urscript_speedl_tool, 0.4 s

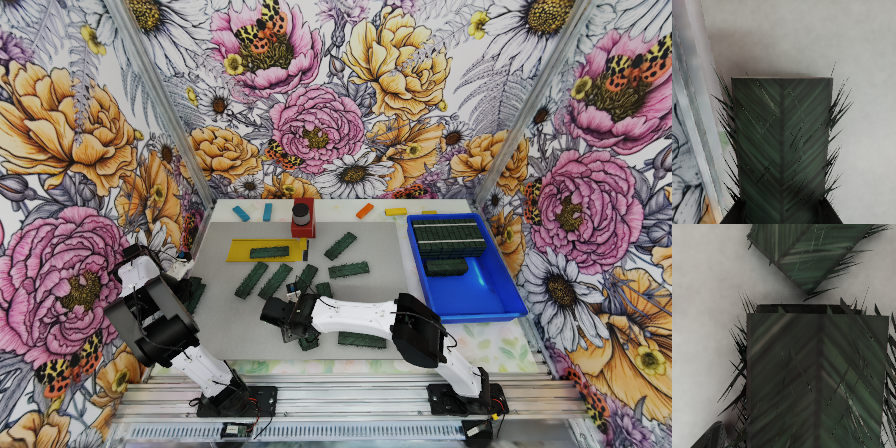R -100 844 321, -12 94 32, 95 1 32, 65. L -464 812 398, 3 98 19, 99 -1 -13, 38. Camera 885, 0 76 65, 100 0 0

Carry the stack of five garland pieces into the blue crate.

speedl(in_tool([0.000, 0.001, 0.000, 0.00, 0.00, 0.00]), a=5) # right
rq_move(71) # right
speedl(in_tool([-0.019, 0.016, 0.047, -0.04, -0.03, -0.03]), a=5) # left
rq_move(61) # left
